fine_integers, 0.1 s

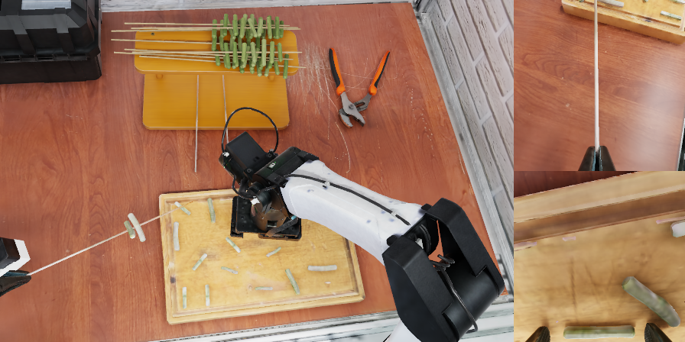R 248 -112 38, 1 1 -100, -8 -100 -1, 66. L 158 268 104, 30 -64 -71, -90 -43 0, 1. Camera -4 -5 872, 40 -11 -91, -5 -99 10
24754,-11207,3757,-31330,1230,-82,6554,15755,26763,10384,21837,-13739,8988,90

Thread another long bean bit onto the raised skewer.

24642,-11237,3247,-31433,1103,281,6650,15751,26761,10385,21831,-13720,8971,0
